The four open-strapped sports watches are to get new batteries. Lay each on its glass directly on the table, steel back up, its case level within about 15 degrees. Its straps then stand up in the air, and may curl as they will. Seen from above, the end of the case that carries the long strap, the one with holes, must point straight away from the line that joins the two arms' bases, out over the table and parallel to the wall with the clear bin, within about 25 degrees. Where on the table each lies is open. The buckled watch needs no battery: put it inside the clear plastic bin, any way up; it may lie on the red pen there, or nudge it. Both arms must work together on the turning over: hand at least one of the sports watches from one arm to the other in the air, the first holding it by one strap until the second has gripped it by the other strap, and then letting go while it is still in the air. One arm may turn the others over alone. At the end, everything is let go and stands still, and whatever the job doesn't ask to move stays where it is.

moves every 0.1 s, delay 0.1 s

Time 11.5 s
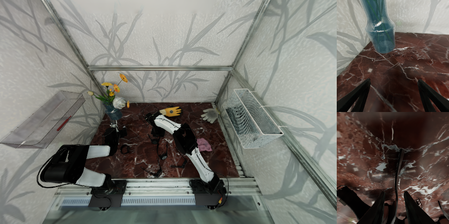C550 R480694348500600502600500495037 L397683361475540588597504526092

hold
hold
hold
hold
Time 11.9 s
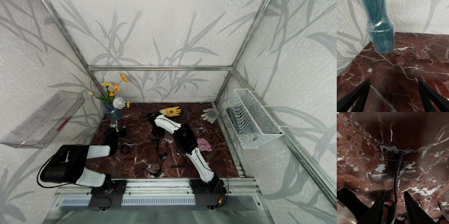C550 R480694348500600502600500495037 L397683361475540588597504526092

R500499500500500500463
R500499500500500500463
R500499500500500500485
hold
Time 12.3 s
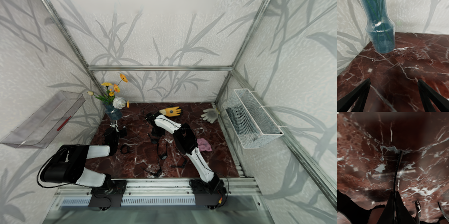C550 R480694348500600502600500495003 L397683361475540588597504526092

hold
hold
R500488500
R500477500
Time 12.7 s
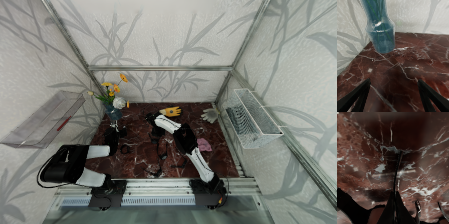C550 R480694348500600502600500495003 L397683361475540588597504526092

R500464500
R499454500
R501465498
R504480495
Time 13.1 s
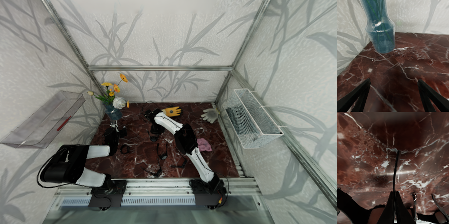C550 R478683350498600504600502495003 L397683361475540588597504526092

R506493493497500497498
R504496495497500498498
R501496497
R500496499
